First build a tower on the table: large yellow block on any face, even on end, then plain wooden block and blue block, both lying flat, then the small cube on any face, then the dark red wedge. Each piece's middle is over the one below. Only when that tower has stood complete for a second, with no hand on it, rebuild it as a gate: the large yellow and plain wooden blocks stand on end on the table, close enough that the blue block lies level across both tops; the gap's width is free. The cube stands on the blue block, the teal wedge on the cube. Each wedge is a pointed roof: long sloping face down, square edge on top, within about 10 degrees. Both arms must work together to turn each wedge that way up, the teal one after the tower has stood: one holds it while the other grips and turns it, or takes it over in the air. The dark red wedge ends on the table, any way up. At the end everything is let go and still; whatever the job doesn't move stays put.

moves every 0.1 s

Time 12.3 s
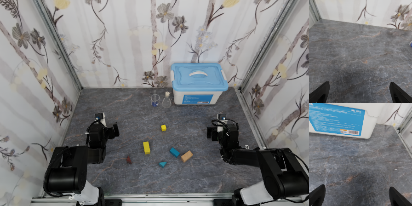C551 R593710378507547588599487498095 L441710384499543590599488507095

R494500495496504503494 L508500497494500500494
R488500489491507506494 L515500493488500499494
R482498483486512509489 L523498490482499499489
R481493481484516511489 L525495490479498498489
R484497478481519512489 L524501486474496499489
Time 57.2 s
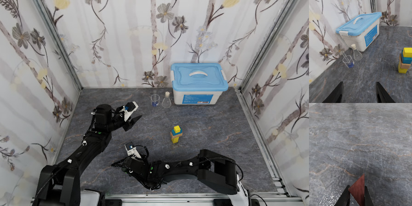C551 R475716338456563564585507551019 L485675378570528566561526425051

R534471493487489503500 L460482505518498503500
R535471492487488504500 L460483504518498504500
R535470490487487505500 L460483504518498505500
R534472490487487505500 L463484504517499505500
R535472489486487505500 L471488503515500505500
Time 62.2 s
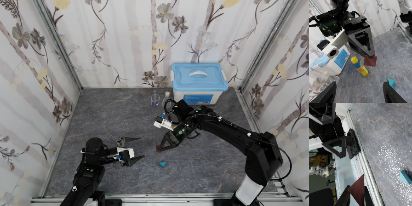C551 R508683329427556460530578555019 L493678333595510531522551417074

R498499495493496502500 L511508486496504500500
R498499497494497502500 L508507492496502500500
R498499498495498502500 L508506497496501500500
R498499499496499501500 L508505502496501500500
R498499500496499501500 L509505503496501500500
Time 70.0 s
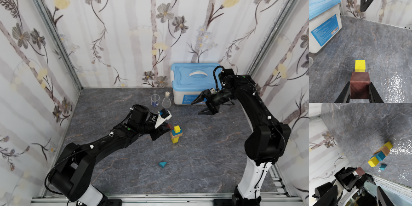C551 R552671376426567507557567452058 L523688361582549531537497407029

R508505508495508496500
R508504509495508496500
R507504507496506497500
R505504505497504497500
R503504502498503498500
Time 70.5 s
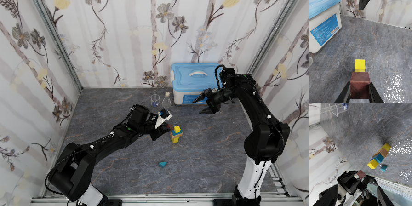C551 R554671378428569509555564446058 L523688361582549531537497407029

R502503502498502498500
R502502502
R502502502
R502502501
R501502500
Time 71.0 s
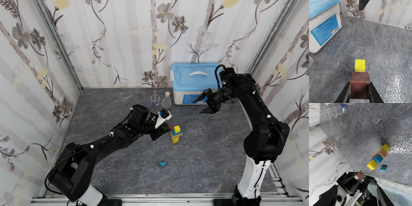C551 R554672378429570509555563445058 L523688361582549531537497407029

hold
hold
hold
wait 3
L511500505500500501500
L522501509500500502500
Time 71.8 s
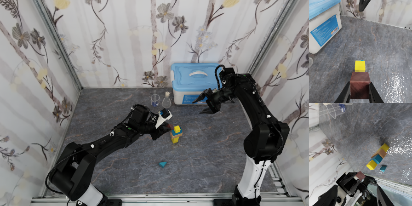C551 R554672378430571509555562444058 L525687362582549530536498407029

L531503513499500503500
L531506513498498504500
L518512510497497504500
L506517505497497503500
L497517502497497502500
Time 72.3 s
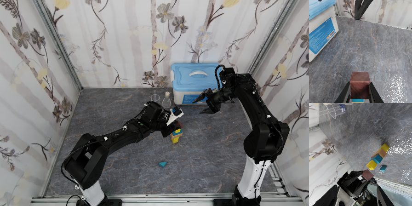C551 R554672378430571509555562444058 L536689365581551529535499406029

L495514501498498502500
L496512500
L496512500
L496513500
L496513500
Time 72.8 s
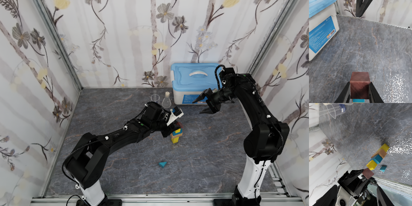C551 R554672378430571509555562444058 L536690365581551530535499406029

L496513499
L495513499
L495513499498499501527
L495512499498499501527
L495512499498499501518
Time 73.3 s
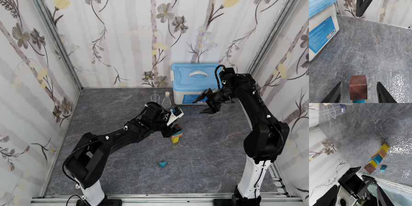C551 R554672378430571509555562444058 L536690365581551530535499406055

L495512498
L496510499
L497506501
L492488499
L486473496
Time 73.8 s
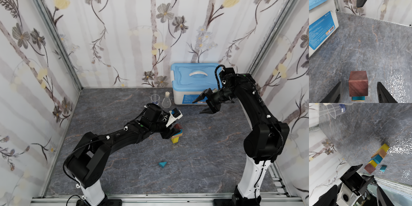C551 R554672378430571509555562444058 L534693365579553530536498407055

L483461493499500502500
L483447490499501504500
L491456492500502503500
L497474492500503503500
L499496491498503504500
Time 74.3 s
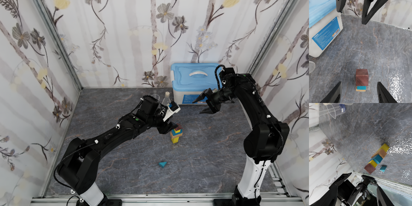C551 R554672378430571509555562444058 L530682365577555531538497408055

L500504493498502505500
L503502496500502504500
L505500497501502503500
L504498499501502502500
L504494498502502501500
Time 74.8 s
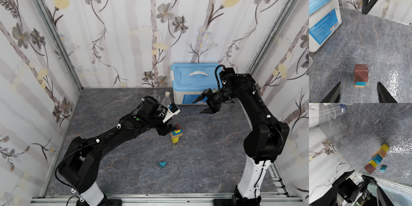C551 R554672378430571509555562444058 L529686364575559529539496408055

L504492498502503501500
L504492498502503500500
L504492498502503500500
L504494498
L503496497
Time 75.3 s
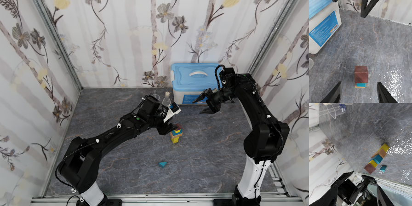C551 R554672378430571509555562444058 L530684364576559529537498407055

L501498498
hold
hold
hold
hold
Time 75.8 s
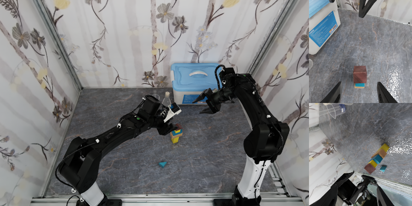C551 R554672378430571509555562444058 L530684364576559528536498407055

hold
hold
hold
L508511502500498500500
L515523505500496500500
L516529507500495500500
